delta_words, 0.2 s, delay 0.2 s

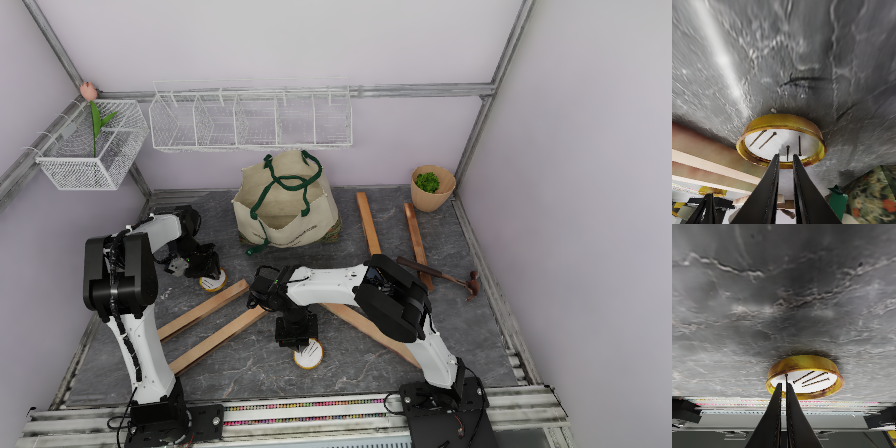R -80 825 270, 3 97 -26, 100 0 10, 7. L -346 829 483, 26 97 -2, -3 2 100, 12. Camera 855, 1 77 64, 100 -2 0

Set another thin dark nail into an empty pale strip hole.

R down 5 near 2 tipright 1 close 1 L down 5 tipaway 0 open 1
